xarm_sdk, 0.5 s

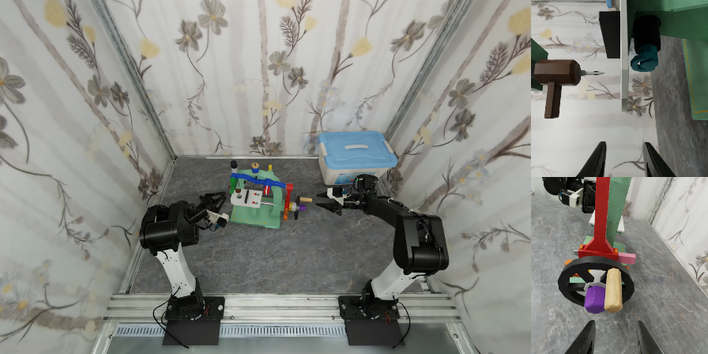R 355 -162 156, 23 94 -27, 95 -16 27, 34. L 393 241 127, 67 -74 -1, -1 1 -100, 32. Camera -126 60 897, 63 0 -78, 0 -100 0
right.set_servo_cartesian([354.8, -162.1, 156.0, 134.0, -67.6, 124.2])
right.set_gripper_position(305)
left.set_servo_cartesian([393.0, 240.9, 126.5, -90.8, 0.1, -138.0])
left.set_gripper_position(288)

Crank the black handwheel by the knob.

right.set_servo_cartesian([351.6, -158.9, 158.7, 133.5, -68.7, 125.7])
left.set_servo_cartesian([393.0, 240.9, 126.6, -90.8, 0.2, -138.0])
